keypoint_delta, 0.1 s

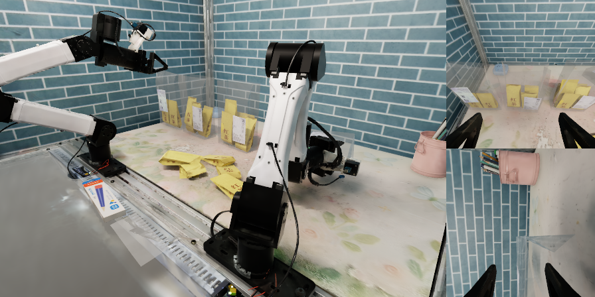R 332 304 698, 87 9 49, -5 99 -10, 55. L -226 86 933, 65 27 71, 74 0 -68, 88. Camera 377, 0 39 92, 100 0 0

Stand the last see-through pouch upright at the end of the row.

R501507511501506499501497498 L500500500503500497497500503
